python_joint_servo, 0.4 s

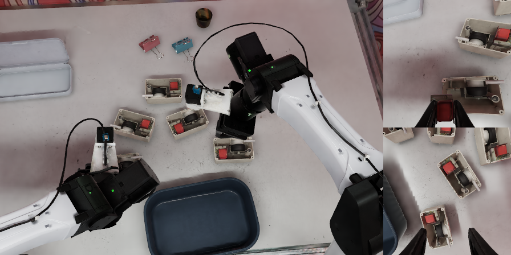R joints 25 105 88 -62 -16 -54, 329 -99 128, 5 33 -94, 98 -18 0, 52. L joints -54 80 45 -42 -40 -49, 233 159 87, 61 23 -76, 9 -97 -22, 20. Camera 10 -15 878, 38 -2 -93, 1 -100 2
right.servo_j([0.443, 1.835, 1.529, -1.077, -0.282, -0.934])
right.gripper.move(0.052)
left.servo_j([-0.945, 1.388, 0.779, -0.729, -0.692, -0.861])
left.gripper.move(0.020)

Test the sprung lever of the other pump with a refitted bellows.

right.gripper.move(0.053)
left.servo_j([-0.955, 1.400, 0.771, -0.686, -0.723, -0.864])
left.gripper.move(0.014)
